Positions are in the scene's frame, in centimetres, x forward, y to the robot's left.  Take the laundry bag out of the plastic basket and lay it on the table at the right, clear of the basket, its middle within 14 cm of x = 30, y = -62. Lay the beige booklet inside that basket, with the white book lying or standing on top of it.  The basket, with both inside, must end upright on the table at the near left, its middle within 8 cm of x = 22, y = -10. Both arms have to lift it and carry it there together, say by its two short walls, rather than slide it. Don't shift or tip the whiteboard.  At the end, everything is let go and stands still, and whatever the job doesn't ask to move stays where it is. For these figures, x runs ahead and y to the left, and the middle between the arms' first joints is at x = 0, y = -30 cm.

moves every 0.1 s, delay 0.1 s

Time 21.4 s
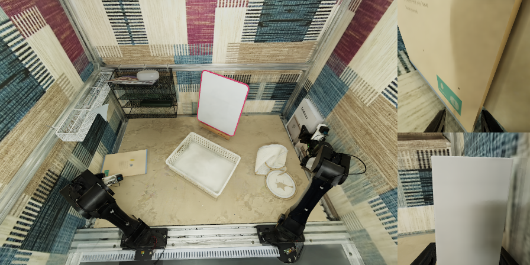C551 R656681405514485598599505486060 L365721348470567568516574434039

R501501499 L496501502
R501502499 L496501502
R501503499 L497501502
R501503499 L498500501
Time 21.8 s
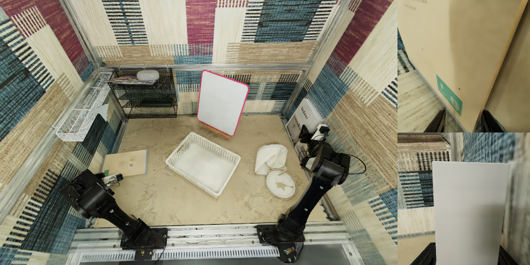C551 R656681405515484598599505486060 L365721348469567567517573434039

R500502499
hold
hold
hold
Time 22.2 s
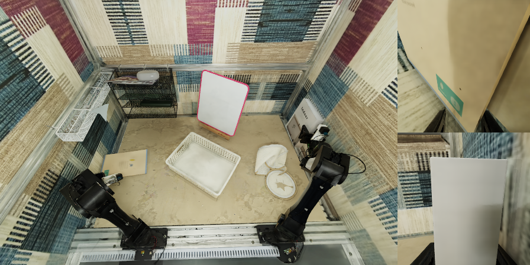C551 R656681405515484597599505485060 L364721348468567566517573434039

hold
R500501500499500500481 L500500502500500500480
R500501500499500500481 L500499502500500500480
R500501500499500500460 L500496504500500500471
R502502499499501500460 L501492504500500499481
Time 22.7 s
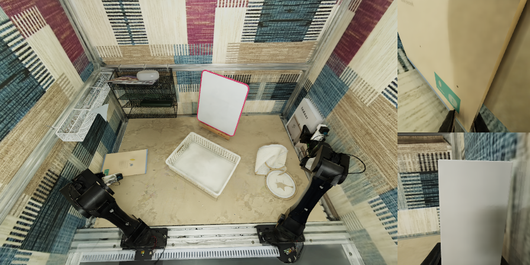C551 R656681405514483598599506486045 L364721349468567567517573434017

R498489498499500500460 L504480505502500499487
R494476497499498500460 L510471501502500498488
R485460495499493500490 L517460502505500499489
R477444493500489499490 L522455504507501499490
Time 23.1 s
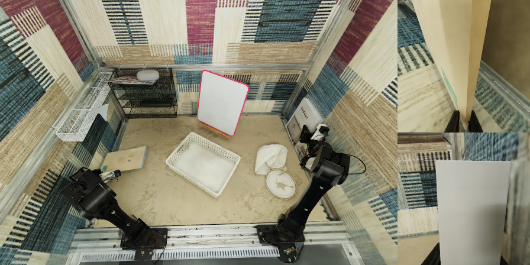C551 R655680405514486598599507487045 L363713352465562570515577439010

R468428491502484498490 L536461502508501497493
R461417490504480497490 L547469498508501495495
R469435491505483497490 L541488494504501494500
R479456494504488497490 L532492494503500495500
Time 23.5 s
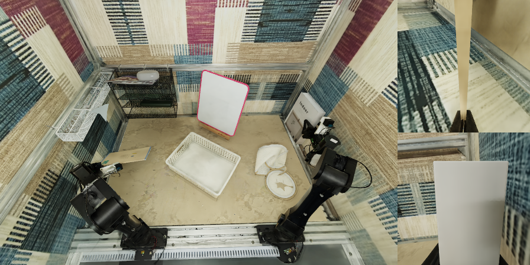C551 R648665403503488599600508498044 L372698354465554576511583446004

R489476497503493498490 L522491496503499497500
R494482498503495499490 L522489495503498498497
R495477498505496497490 L521488497503499499497
R495474497506497496490 L518489497503499499497
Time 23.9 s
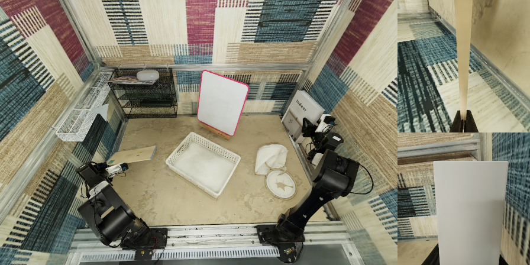C551 R645663402497490599599509504044 L379696354466554577513584447004

R497474497506498496490 L514492496503498499497
R498476497506499496490 L512494495502498498497
R499479497506500497490 L512494495
R499485498504500497490 L511493496
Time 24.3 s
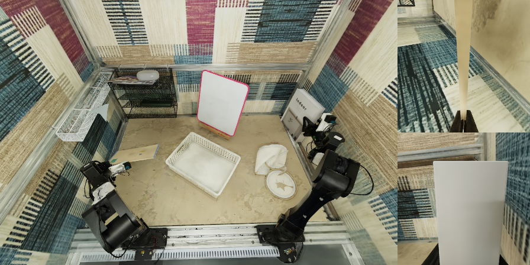C551 R644660402495487599599508507044 L383694353466553578514585448004

R499492499502500498490 L511494496503499499497
L510495496
R501502500 L507497496
R501503500 L504496497
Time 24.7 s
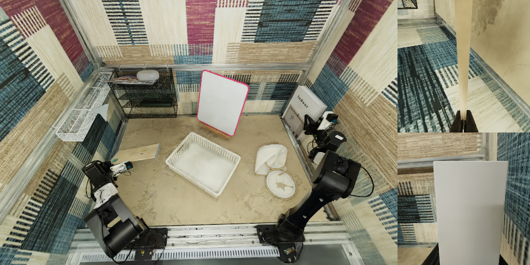C551 R644656402494484599600506507044 L385693353466553578515585449004

R501503500 L503496498
R501503500 L503496498
R501503501 L503496498
R500503501 L503497498
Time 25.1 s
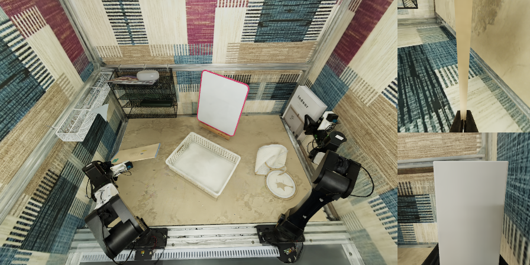C551 R644656402494484599600506507044 L385693353466552578515585449004

R500502501 L502497499
R500503500 L501498500
R501502500
R501502500
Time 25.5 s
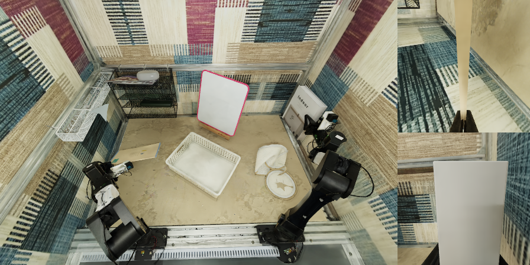C551 R644656402494484599600505507044 L386692352465552578516585450004

R500502501
R500502500
R500502500
R500502500 L514494504501504500497
R500502500 L529489507502507499497
L541485509503510498497
L531492505501507497497
L530498503499507496497
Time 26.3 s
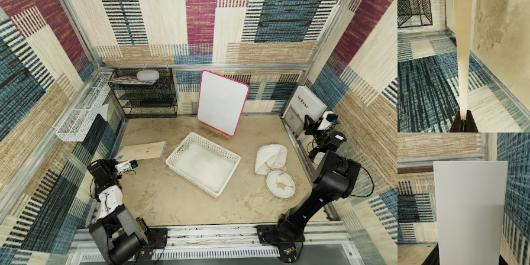C551 R644656402494485599600506507044 L394686355471547583510588454004

L533501502497507496497
L541498503497509496497
L531499501497506497497
R492494497498501498490 L528500500497505497497
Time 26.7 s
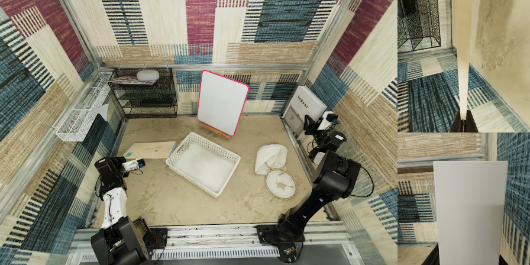C551 R644656402494485599600506507044 L406683357482546587506589454004

R484488494496501495490 L530502500496505498497
R476481491495501492490 L537498502496507499497
R481483493497501493490 L527499501497505499497
R478488494495501493490 L524498501496504500497
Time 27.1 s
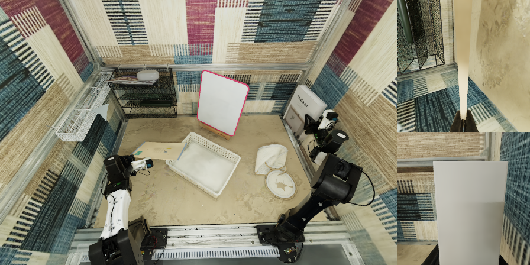C551 R641651399494487599600500506044 L418682358492547588503588453004

R479497494492502494490 L526497502497504501497
R476499493490503494490 L536493504497506502497
R481499494492502495490 L525490504499504501497
R481497493493502494490 L522488504500503502497
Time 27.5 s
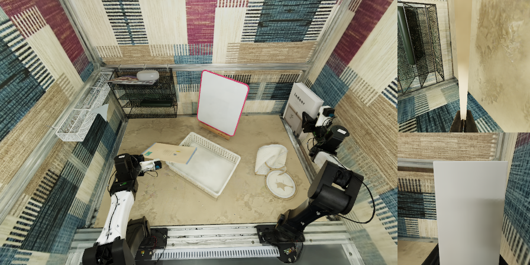C551 R633645397493491599600493506044 L431683359501550587498587450004

R480499493491502494490 L523486506501503502497
R476499491490502493490 L534484507501506502497
R480500494492501495490 L524484507501504502497
R480498493493501494490 L522484508501503502497
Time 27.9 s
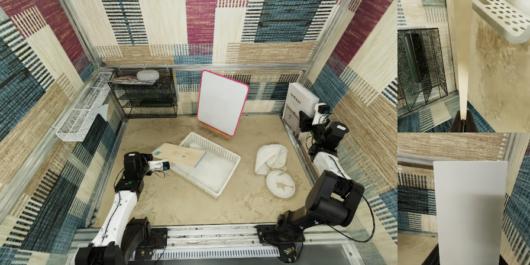C551 R625640394493498600599485506044 L443681359510550586492587451004

R480500493492502493490 L525487509501504502497
R475497491491502492490 L535488510501506502497
R479494493493501493490 L525490508501504502497
R479490492494501492490 L523489511501503503497
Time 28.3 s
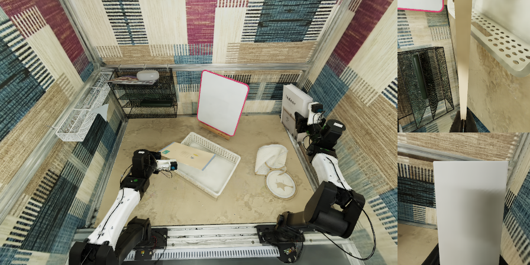C551 R619640391494505600598480507044 L453680360517550585487586451004

R479489492494502491490 L525489515501503504497
R474488490493501490490 L534489518500505504497
R479489493495501492490 L525490515501503503497
R480487492495501492490 L522495518501502504497
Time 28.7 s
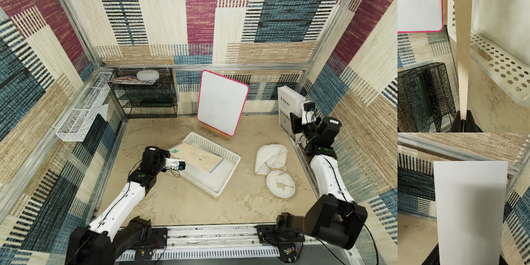C551 R611637388494512599596473509044 L463680362522553582480585451004

R479488491493502491490 L523500522500502506497
R475489489492501491490 L528502526500503507497
R469485486492501489490 L527508528501504507497
R468484483491501488490 L522513528502502508497
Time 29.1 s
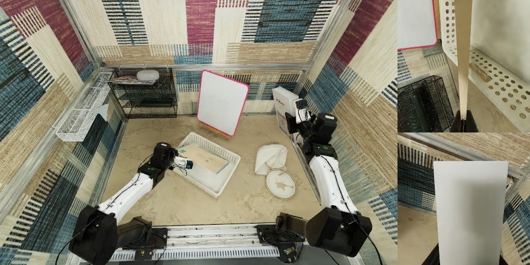C551 R602633385495519598593465511044 L473685367525559577472580447004

R475488486492502489490 L514511525503501507497
R475490485490502489490 L511514522504500505497
R475493483488503488490 L508514521506500503497
R479496487490503490490 L506509519506500502497
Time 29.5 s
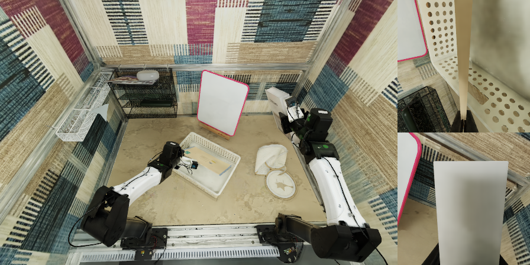C551 R593629380497526596589457515044 L477692370523562575468577446004

R477495484489503490490 L504513514505500502497
R477498483488504489490 L502514510504499502497
R484498486490504490490 L501511509503499502497
R479500487489503489490 L500508507503499503514
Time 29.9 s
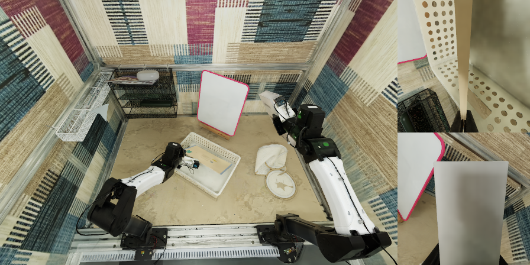C551 R582624375498535594584450520044 L479696373523560577468579448004

R478506487486504488490 L499505505502499503509
R484508491488505489490 L499505503501499503506
R478508489488504489490 L498512501495500507510
R478509486487505488490 L497519499489500510512
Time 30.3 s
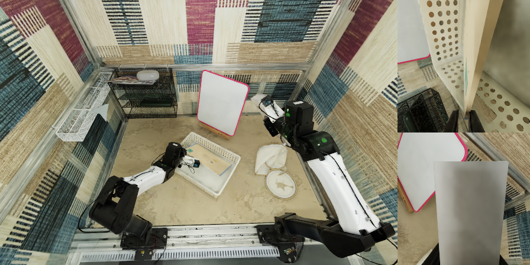C551 R573623370500543590578444527044 L479696375524557578469581450015

R484507490490506490490 L497518499489500510507
R478510489490505490490 L497516499488500511512
R478514487490506488490 L497517498487500512512
R482512490492506489490 L497516498488500511507
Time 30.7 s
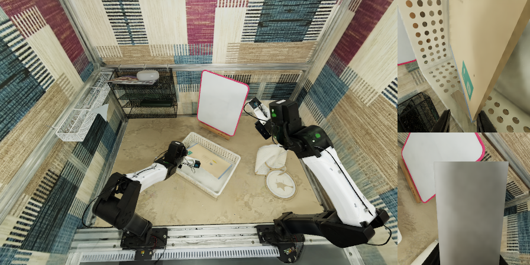C551 R564623366504550586573439532044 L479700375520566573464574443033

R476514490492505489490 L496518496487501512513
R477516489492506487490 L496519494485501513512
R483513492494506488490 L496517495487501512506
R477517490495505488490 L496518495486501512513
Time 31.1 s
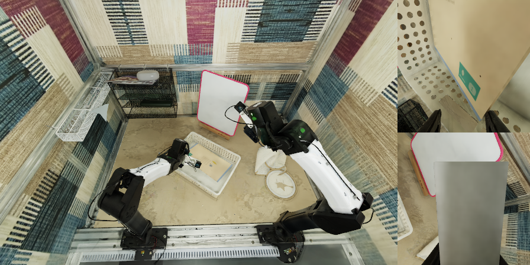C551 R551625362507556583566435538044 L479704375514575564459563434048

R477519489495505487490 L495519493485501513513
R482514492497505488490 L495517494486501512507
R476517492497504488490 L492508488489501510500
R477519491498504487490 L490499482491501508500
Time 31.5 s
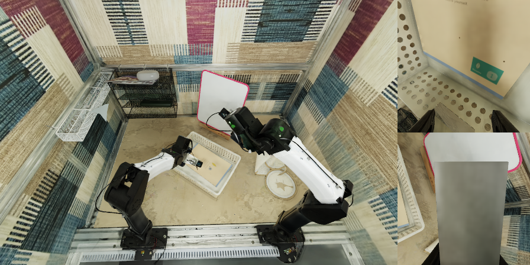C551 R542629358511559580561433542044 L480706375510581557455555429060

R481516493499504488490 L491496483493501507500
R477520492500502487490 L488481483496500505500
R477521493500503487490 L485468482498499504500
R481516494501502488490 L485469485498499503500
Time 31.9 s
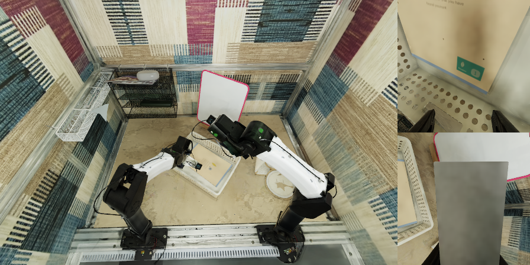C551 R534633356513560579557430544044 L478705371508584554454551427060

R478518495502501488490 L476470488498497502500
R480519495502501487490 L467475491496495502500
R481517495503501487490 L463480490495495502500
R477519495503500487490 L459482492495495501493
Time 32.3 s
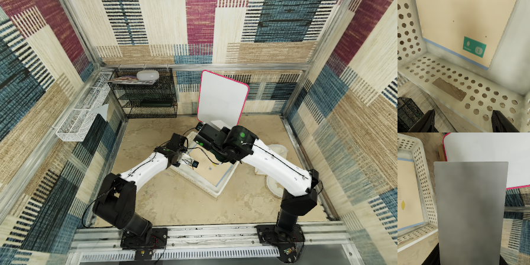C551 R525638354514560579552428545044 L473696369507583556457553426060

R478521495503500487490 L458485493495496500493
R478520496504499487490 L457488494495496500500
R477520496504498487490 L457491495496497500500
R476520497505498486490 L458494494497497499500
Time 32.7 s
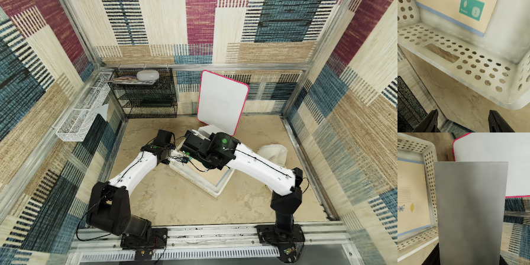C551 R515644351515559579546425547044 L459691369503583555466553422054

R475520497506497487490 L458496494497497498500
R474521498506497487490 L457500493497497498493
R474521497506496487490 L458505491497498498493
R474521498506495487490 L459508490497498498500
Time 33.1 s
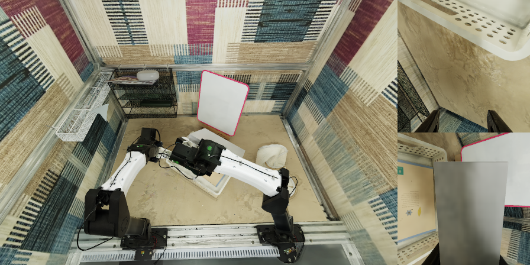C551 R506650350514557581540422548044 L444688370501582557475555420049

R473521498507494486490 L459508491498498498500
R473520498507494486490 L460506493499498497500
R474520499508494486490 L463505494500499497500
R482516500507496487490 L476505494
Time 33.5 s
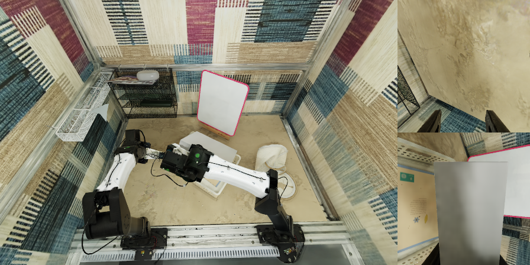C551 R497656348511555583534420549044 L429690370499582557483556419048

R486513500507496488490 L482507494499502498500
R489511500507497488490 L486509494498502498500
R489512500506497487490 L484510494498501498500
R490515499506497486490 L484511494497500498500
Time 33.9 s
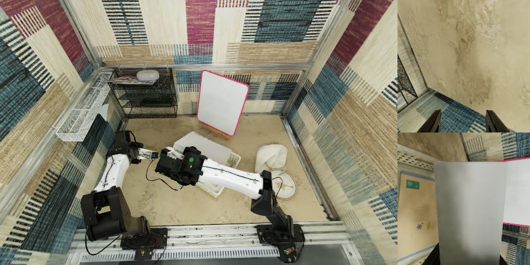C551 R492658348509553585530418548044 L421689370499580560486559420048

R491514499505498487490 L488511494497501498500
R494511499506498488490 L491512494496501498500
R496509499506499489490 L493512494496502498500
R497509499506499489490 L493513494496501498500
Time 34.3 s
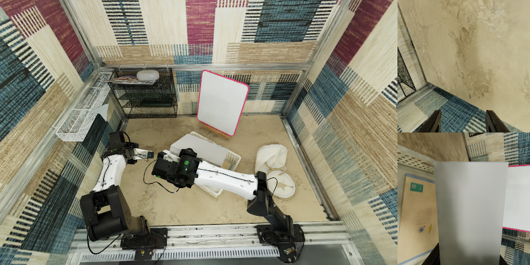C551 R488661348508552585526416548044 L417689370498579561489561421048

R497511499505499488490 L492513494496501498500
R496512499505499488490 L492513494496501498500
R498511499505499489490 L496512494495502499500
R499508499505499490490 L499512494495502499500
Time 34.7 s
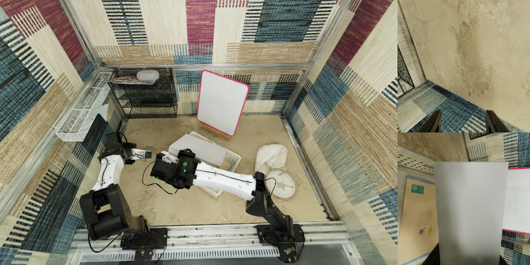C551 R487662348507551586525416548044 L414689370498579562490561422048

R501506499505500490490 L501511494495502499500
R503506499505500489490 L501511494495502499500
R504506499505500489490 L501511494495502499500
R504507499504500489490 L501511494495502499500
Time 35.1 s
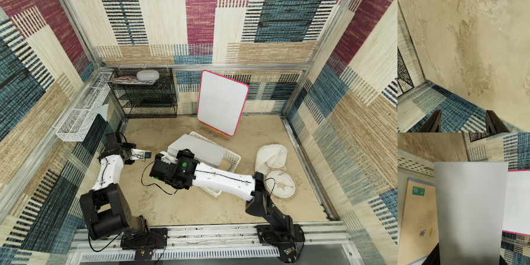C551 R486662348507550586524415547044 L413690370498579562490561422048

R504507499504500490490 L501510494495502499500
R504508500502501492490 L501507494496501499500
R504504501502501495490 L501504495
R503501501 L501502497
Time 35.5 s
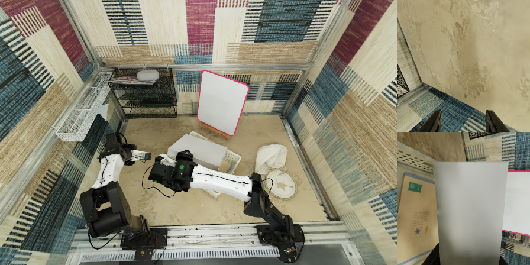C551 R486664347510547588518412545044 L414692369500581559489559420048

R502498501
R501498500
hold
hold
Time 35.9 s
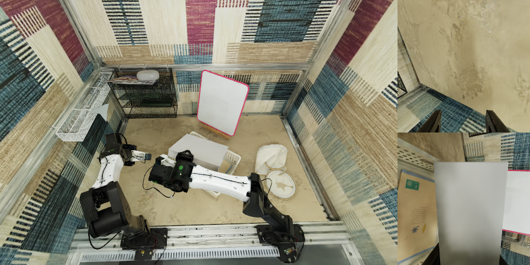C551 R486664348511546588516412544044 L414692368500581558489558419048

hold
R502512506499502501490
R503526511499504501490
R502536516499506501490
R499537519500508503490
R497538522501509505490
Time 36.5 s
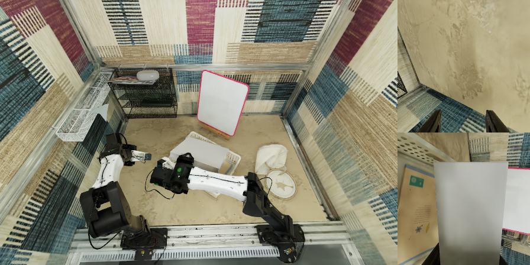C551 R487673350516546587516412544044 L414692368500581558489558419048

R496543521500509503490
R498536518500508503490
R501528515501506503490
R504514513501504504490
